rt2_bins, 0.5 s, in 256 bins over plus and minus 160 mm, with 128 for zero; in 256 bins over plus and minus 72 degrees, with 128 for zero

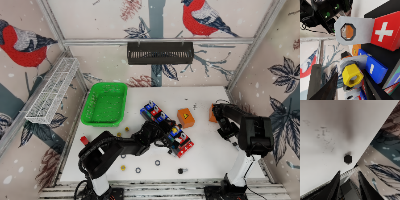R 272 -423 59, -29 -56 -78, 25 -83 50, 36. L 320 -61 137, 57 -77 -27, -15 22 -96, 53. Camera -111 72 887, 64 -1 -77, -2 -100 0

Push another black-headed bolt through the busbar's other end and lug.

0 128 128 128 128 128 128 154 134 124 127 128 129 128 104
